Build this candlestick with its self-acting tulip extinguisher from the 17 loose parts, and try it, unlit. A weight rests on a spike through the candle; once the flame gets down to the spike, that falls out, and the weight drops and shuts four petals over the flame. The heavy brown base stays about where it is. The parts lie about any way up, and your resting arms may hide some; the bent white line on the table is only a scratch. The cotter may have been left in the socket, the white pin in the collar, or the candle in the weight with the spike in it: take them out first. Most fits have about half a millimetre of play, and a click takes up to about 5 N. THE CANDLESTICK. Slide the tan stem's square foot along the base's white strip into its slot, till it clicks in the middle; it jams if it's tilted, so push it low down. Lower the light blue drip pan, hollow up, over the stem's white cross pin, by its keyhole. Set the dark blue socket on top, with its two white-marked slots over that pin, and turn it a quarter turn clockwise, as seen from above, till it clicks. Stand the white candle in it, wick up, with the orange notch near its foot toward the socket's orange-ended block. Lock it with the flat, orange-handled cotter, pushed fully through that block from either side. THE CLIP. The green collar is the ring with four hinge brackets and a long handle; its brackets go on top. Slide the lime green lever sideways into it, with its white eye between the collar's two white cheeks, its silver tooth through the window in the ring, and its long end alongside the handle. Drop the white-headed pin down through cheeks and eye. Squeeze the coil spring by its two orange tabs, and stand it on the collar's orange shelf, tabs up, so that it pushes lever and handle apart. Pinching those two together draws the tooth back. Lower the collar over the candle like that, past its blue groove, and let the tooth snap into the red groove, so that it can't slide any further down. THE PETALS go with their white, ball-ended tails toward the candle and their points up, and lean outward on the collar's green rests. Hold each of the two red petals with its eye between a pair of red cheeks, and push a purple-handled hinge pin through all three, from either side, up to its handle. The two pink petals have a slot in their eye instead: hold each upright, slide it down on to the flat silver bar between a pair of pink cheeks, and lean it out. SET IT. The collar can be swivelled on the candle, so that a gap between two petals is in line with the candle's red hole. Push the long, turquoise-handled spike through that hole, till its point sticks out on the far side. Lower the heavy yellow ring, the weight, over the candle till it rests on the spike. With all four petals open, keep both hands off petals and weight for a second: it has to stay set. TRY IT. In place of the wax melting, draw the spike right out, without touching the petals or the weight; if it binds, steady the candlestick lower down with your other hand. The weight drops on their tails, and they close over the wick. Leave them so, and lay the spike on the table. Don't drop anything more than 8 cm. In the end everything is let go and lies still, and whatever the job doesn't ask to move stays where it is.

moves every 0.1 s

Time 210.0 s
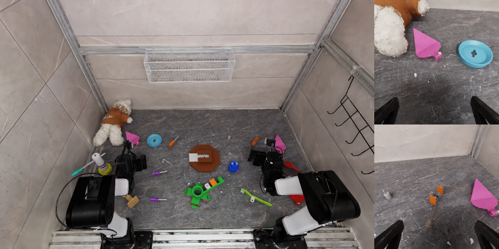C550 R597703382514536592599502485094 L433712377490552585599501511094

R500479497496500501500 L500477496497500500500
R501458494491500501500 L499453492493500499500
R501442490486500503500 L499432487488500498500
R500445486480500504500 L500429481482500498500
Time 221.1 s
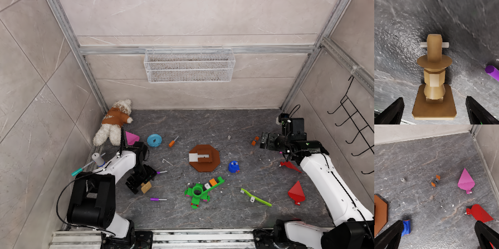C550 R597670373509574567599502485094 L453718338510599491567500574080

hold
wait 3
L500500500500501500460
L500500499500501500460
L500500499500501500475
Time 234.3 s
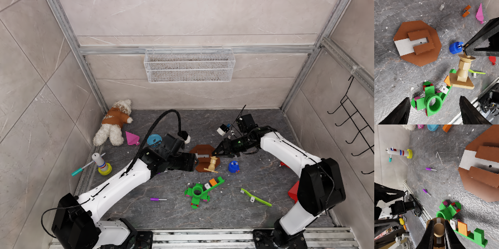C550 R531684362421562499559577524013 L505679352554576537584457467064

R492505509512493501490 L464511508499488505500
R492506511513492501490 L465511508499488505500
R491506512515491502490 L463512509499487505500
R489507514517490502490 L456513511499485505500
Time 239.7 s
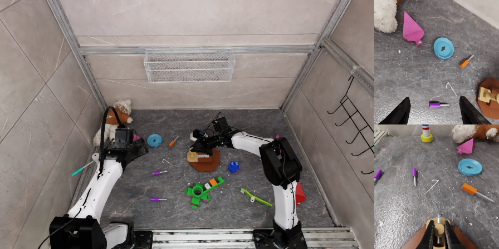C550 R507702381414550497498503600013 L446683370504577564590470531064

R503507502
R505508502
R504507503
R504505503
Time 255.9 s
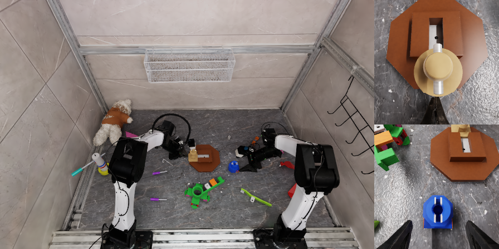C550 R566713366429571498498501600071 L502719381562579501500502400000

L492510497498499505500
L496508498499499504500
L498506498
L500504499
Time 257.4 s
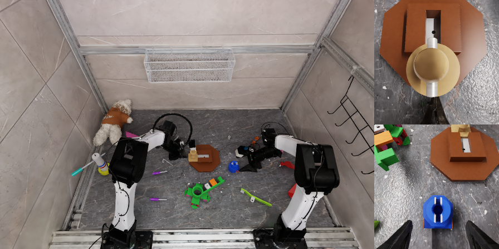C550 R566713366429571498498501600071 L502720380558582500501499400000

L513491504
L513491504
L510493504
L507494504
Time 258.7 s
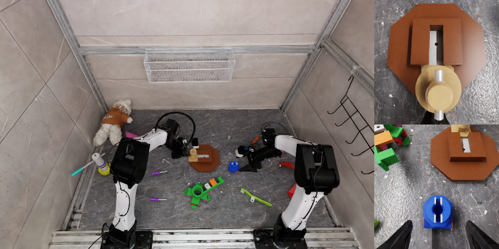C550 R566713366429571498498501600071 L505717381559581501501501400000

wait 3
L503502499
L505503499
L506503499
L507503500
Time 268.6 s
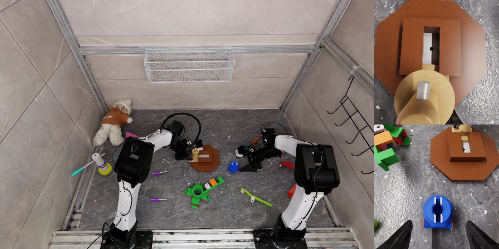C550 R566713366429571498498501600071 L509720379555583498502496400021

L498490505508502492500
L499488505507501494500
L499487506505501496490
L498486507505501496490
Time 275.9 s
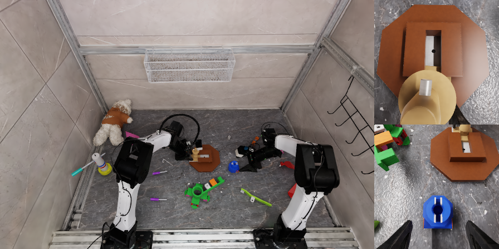C550 R566713366429571498498501600071 L509720380558582500502499400031

L509493504
L509493504
L508493504
L508493504
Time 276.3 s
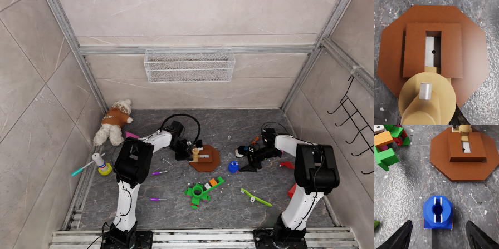C550 R566713366429571498498501600071 L509720380557582501502499400031

L507493505
L507493505
L506494504
L504496504
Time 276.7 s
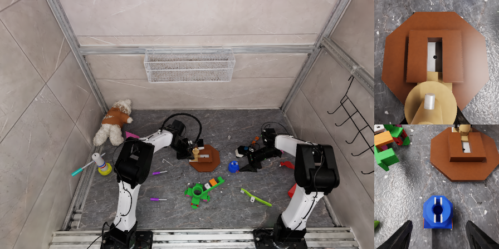C550 R566713366429571498498501600071 L511718381558582501501501400031

L501499502
hold
hold
hold
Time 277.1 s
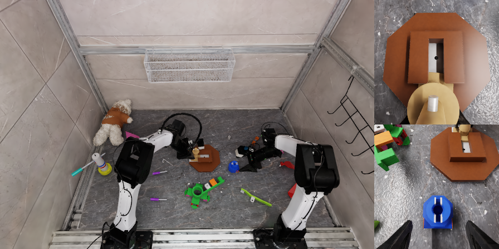C550 R566713366429570498498501600071 L511718381558581501501501400031

hold
L500499498
L499499497
L499500496
L499500494
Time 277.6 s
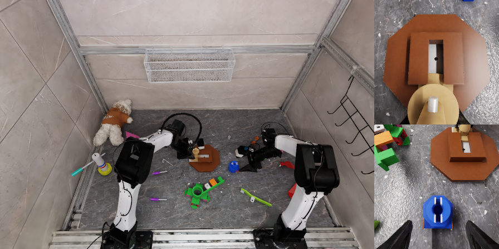C550 R566713366429570498498501600071 L512718381559581501501501400031

L499500492499500500500
L498500491
L499499491
L499498493
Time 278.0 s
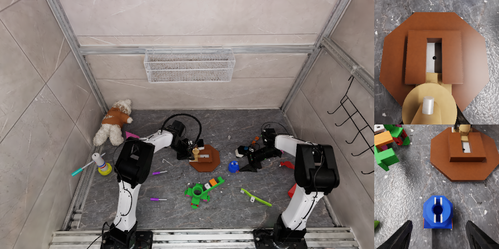C550 R566713366429570498498501600071 L511719380558581501501500400031

L499497494
L500496494
L500496494
L500495495
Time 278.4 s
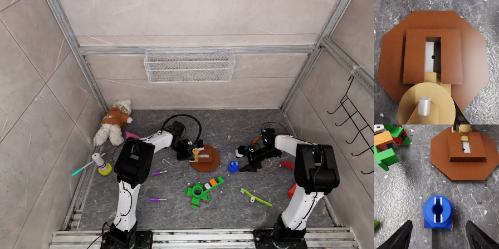C550 R566713366429570498498501600071 L511719380559581501501500400031

L500495495
L500495496
L500496497
L500497498
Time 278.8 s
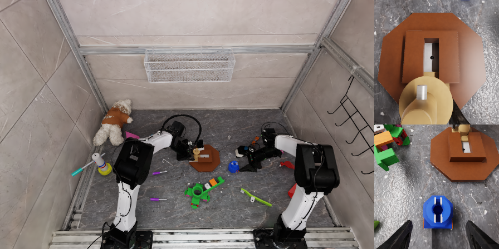C550 R566713366429570498498501600071 L511719379559581501501501400031

L500498499
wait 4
L499499501
L497499503
L495499504
L493500505
L491500506499500500492
L491500509500500500492
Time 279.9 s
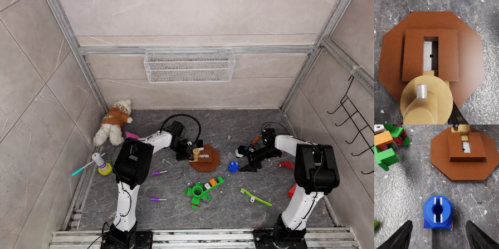C550 R566713366429570498498501600071 L510718379558581501501500400027

L492500507500500500480
L495502506500500500484
L497501507501500499492
L497501509
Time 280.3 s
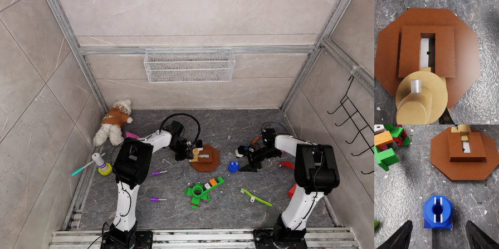C550 R566713366429570498498501600071 L509718378558582498501497400008

L497501511
L497501511
L498501510502500499492
L498502508502500500492
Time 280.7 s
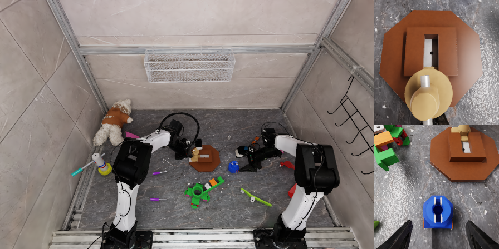C550 R566713366429570498498501600071 L509717379558581499501499400000

L500504504
L500506501
L500507500
L500507500
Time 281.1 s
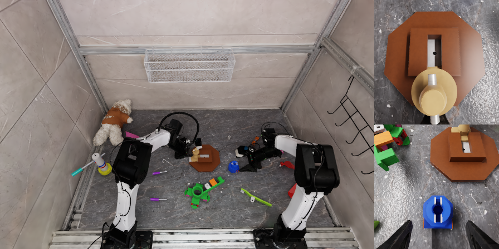C550 R566713366429570498498501600071 L509717381559581500501500400000

L500506499
L500504500
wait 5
L502500499
L505500499
L505500501
L506501502
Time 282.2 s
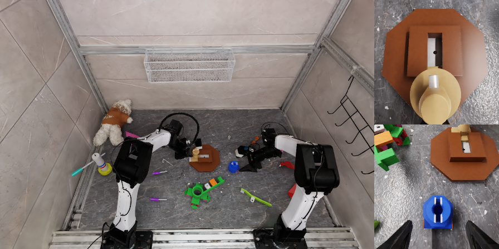C550 R566713366429570498498501600071 L509718381559581500501500400000

L507501502
L509500501
L510499500
L513499500
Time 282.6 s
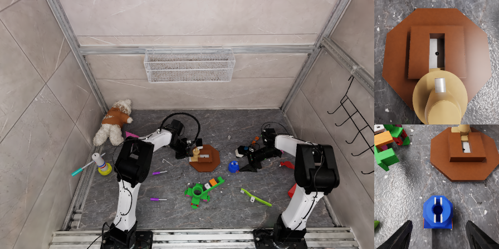C550 R566713366429570498498501600071 L510719382558582500501500400000

L512498499
L514497499
L513497499
L510498501
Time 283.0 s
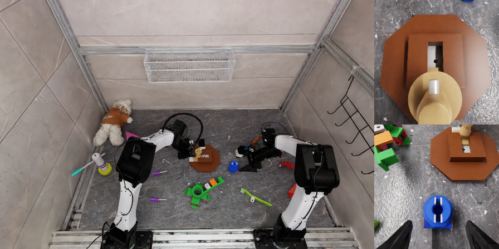C550 R566713366429570498498501600071 L513719381558581500500500400000

L510498501
L511499500
L510498500
L511498500
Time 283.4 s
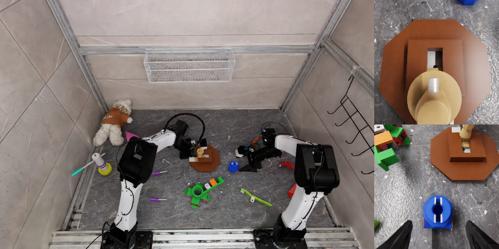C550 R566713366429570498498501600071 L515719381558581500500500400000

L512498501
L512498501
L512497500
L510497500
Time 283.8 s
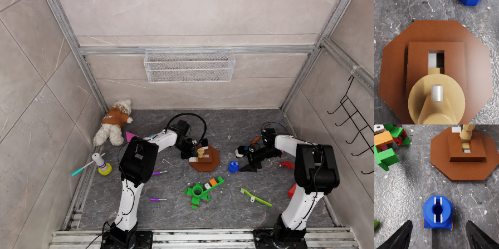C550 R566713366429570498498501600071 L516719381557582500501499400000

L508496500
L507497500
L507497500
L506497500
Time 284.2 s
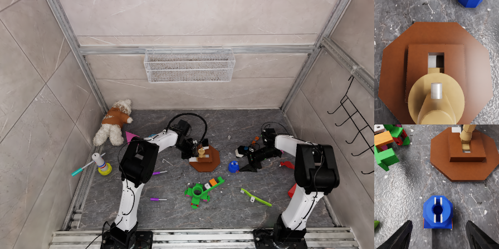C550 R566713366429570498498501600071 L517719381557582500501499400000

L505497500
L503497501
L502498501
L502498501
L502498501
L501498501
L501498501
L501498500
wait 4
L504499500
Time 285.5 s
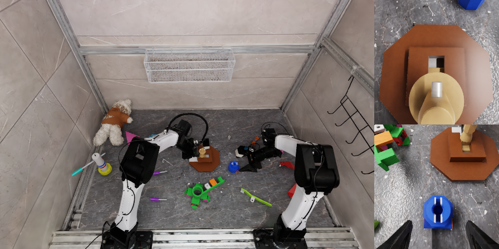C550 R566713366429570498498501600071 L518719381558582501501500400000

L507499500
L506499499
L507500499
L506502498
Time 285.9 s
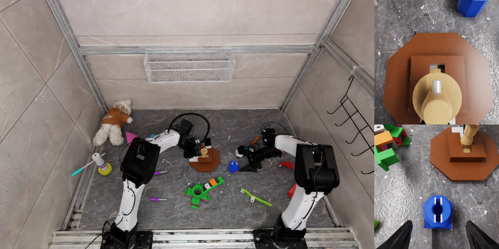C550 R566713366429570498498501600071 L521717382559581502501502400000

L503504498
L503506498
L503507498497499501500
L501508497497499502500
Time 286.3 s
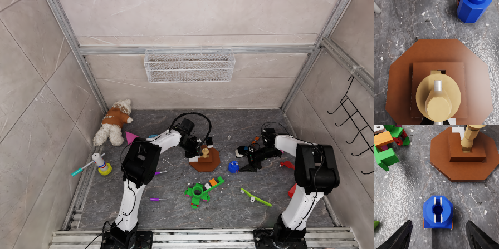C550 R566713366429570498498501600071 L522716382560580502501502400000

L503508497497499502500
L506508498
L508507497
L510507497
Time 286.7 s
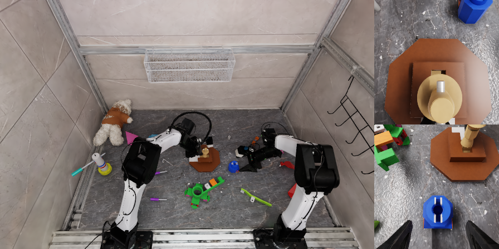C550 R566713366429570498498501600071 L522716382559581501502500400000

L511507498
L513507498
L513507498
L513506498
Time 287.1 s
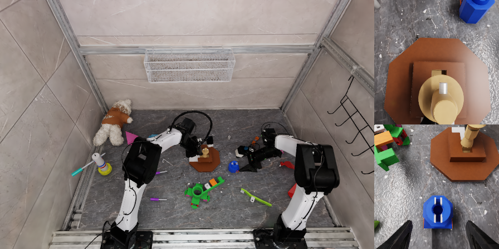C550 R566713366429570498498501600071 L522716382558582501503499400000

L513506497
L513506497
L513507497
L513506497
L513506497
L513506497
L504503498
L495501499
L487494498
L479487498
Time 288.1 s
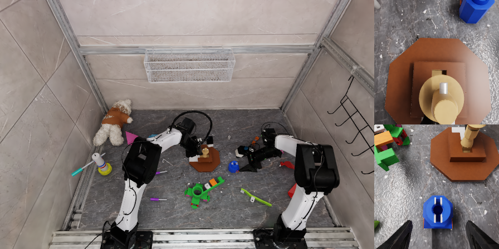C550 R566713366429570498498501600071 L522716382558581501502499400000

L466485502500494500514
L455483504499487501510
L458485504499486502507
L458489508499482503511
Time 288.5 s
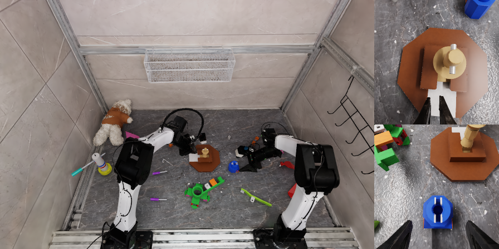C550 R566713366429570498498501600071 L513712385560580506511499401013

L458494510498478504512
L452499510497474505519
L447499514497471505513
L443497518498469506519
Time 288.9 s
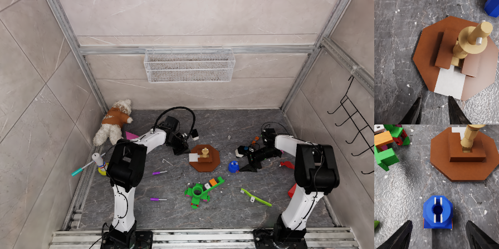C550 R566713366429570498498501600071 L503711388557581516532496405037

L443497519499468506512
L445497517499469506519
L445498516498469506513
L444498516498469506519
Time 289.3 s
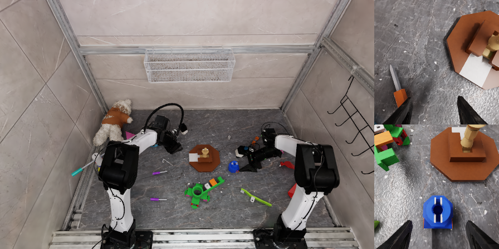C550 R566713366429570498498501600071 L490711394549582529556496417061

L442498515497468506513
L441498513497468506519
L442498513497468506513
L442498512497468506517
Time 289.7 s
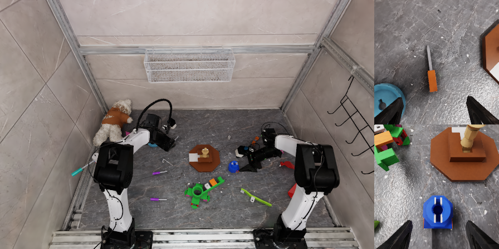C550 R566713366429570498498501600071 L478710399540583538574495433082

L443498511497468506511
L454497506498475506506
L458496506499478506500
L461495506500480506500
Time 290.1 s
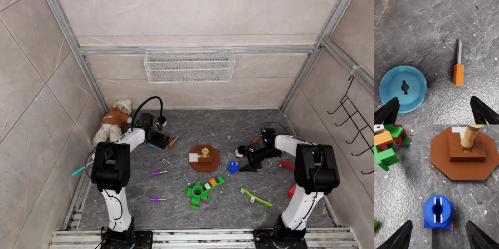C550 R566713366429570498498501600071 L466711402528586544588495454093

L461494506500480506500
L464493506500482506500
L469493505500486505500
L475496505501489505500
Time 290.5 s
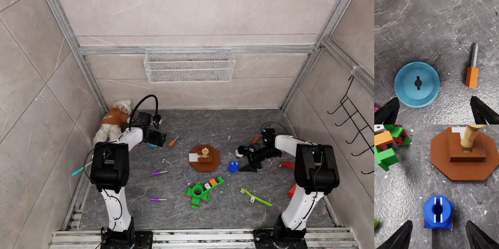C550 R566713366429570498498501600071 L461711404522586546593495464093

L478501503500491505500
L479505502499491505500
L479508503499492505500
L478511503499492505500
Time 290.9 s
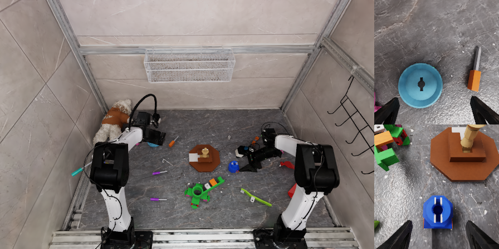C550 R566713366429570498498501600071 L460710405521585548594495467093

L478513504498492506500
L479513502498492506500
L481511501498493506500
L481507500498494505500
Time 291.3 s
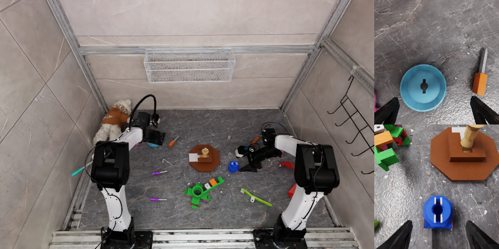C550 R566713366429570498498501600071 L459712406519585548595496469093

L482507499498494505500
L482507499498494505500
L483507498498495505500
L485507498498496504500
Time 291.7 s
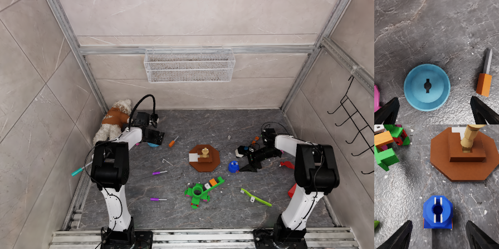C550 R566713366429570498498501600071 L457712407517586549596497472093

L489506498498497503500
L495505497498498502500
L499503497
L501502497
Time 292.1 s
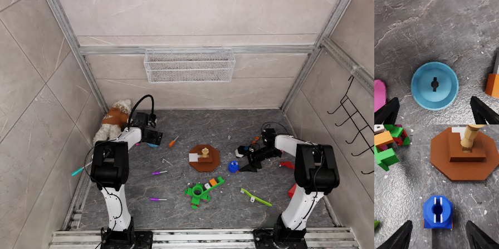C550 R566713366429570498498501600071 L454713407513586549597500474093

L501502497
L501501497
L501501498
hold
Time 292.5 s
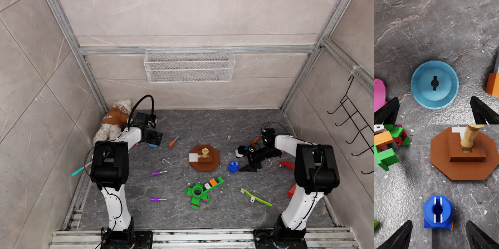C550 R566713366429570498498501600071 L454713406513587548597500474093

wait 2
L500508502500502500500
L499515505500504500500
L499519507500505501500
L502517508501505501500
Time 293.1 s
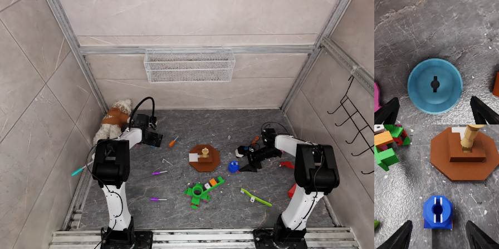C550 R566713366429570498498501600071 L454719406513588545596499473093

L504510509502504500500
L505504510504504499500
L505500510504504499500
L504501510504503499500
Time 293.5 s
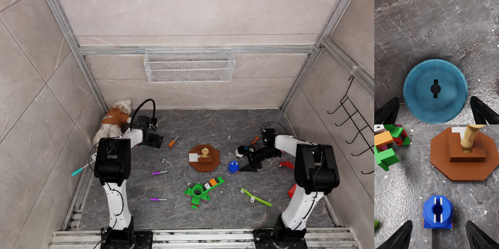C550 R566713366429570498498501600071 L454722407513589545596500473093

L505503509504503499500
L505504510504503499500
L505504509503503499500
L504502508503503499500
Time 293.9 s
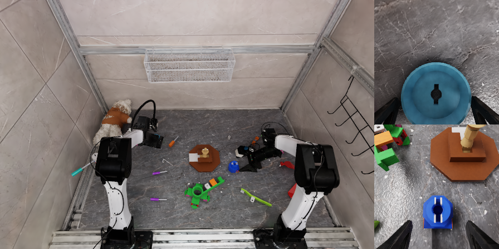C550 R566713366429570498498501600071 L454724408513588545596500473093

L504500507503503499500
L504497507503503499500
L504497506503503499500
L503497506503503499500
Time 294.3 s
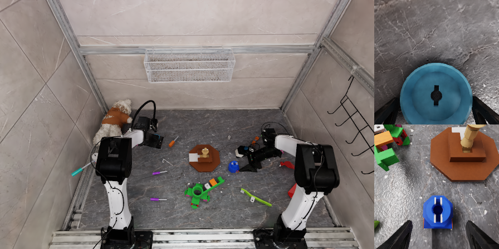C550 R566713366429570498498501600071 L454724408513588545596500472093

L503497506503503499500
L503497505502502500500
L503498504
L501498503
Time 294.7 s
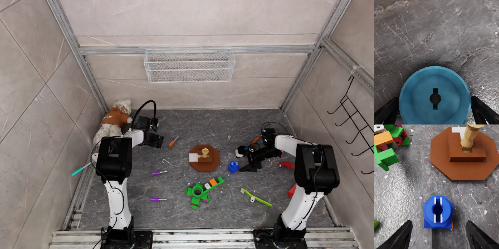C550 R566713366429570498498501600071 L454724409514587546596500471093

L500498503
L500498501
hold
hold
hold
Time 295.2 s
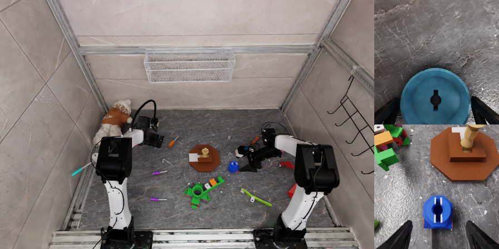C550 R566713366429570498498501600071 L455724410514587547596500471093

L500500500500500500476
L500500500500500500476
L500499500500500500486
L499500500500500500486
L500500500500500500486
hold
L500488500
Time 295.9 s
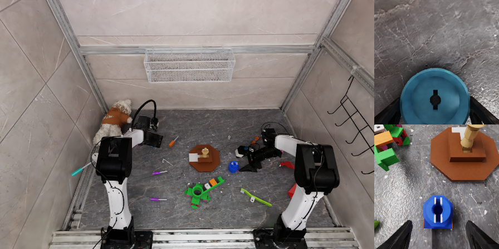C550 R566713366429570498498501600071 L455724410514587547596500471083

L500477499
L515468493500508500490
L529460486501515500490
L541458481501521500490
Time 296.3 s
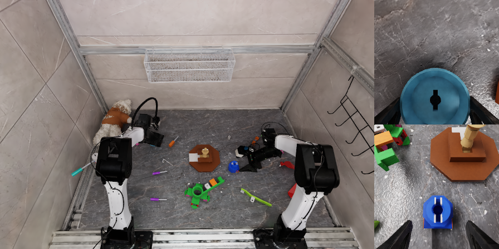C550 R566713366429570498498501600071 L458719408517588544593500464083

L547457480502523499490
L538464483502520499490
L534468481501519499490
L534469480501519500490
